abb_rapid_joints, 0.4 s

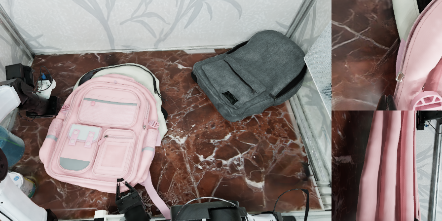R joints 91 128 47 66 64 -76, 142 115 64, 89 43 -13, 11 7 99, 42. L joints 13 111 78 -42 8 12, 406 372 66, 27 -8 -96, -3 -100 7, 0. Camera -7 -26 789, 48 0 -87, -4 -100 -2
T_ROB_R: MoveAbsJ [91.2,128.3,46.8,65.6,63.7,-76.2], vmax, fine, tool0;
T_ROB_R: g_MoveTo 42.0;
T_ROB_L: MoveAbsJ [12.7,110.7,78.2,-42.3,7.8,12.1], vmax, fine, tool0;
T_ROB_L: g_MoveTo 0.0;

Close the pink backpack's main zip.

T_ROB_R: g_MoveTo 0.6;
T_ROB_L: MoveAbsJ [12.7,110.8,78.1,-42.5,8.6,12.4], vmax, fine, tool0;
